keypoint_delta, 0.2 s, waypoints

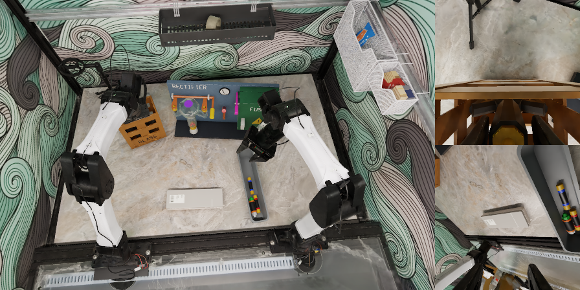R 84 778 363, -51 85 -13, 80 42 -44, 45. L -318 838 566, -19 88 43, 92 1 39, 47. Camera 992, -1 89 46, 100 1 0

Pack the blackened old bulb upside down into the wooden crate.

R500500500504502498497498502 L499478500505501501496501497
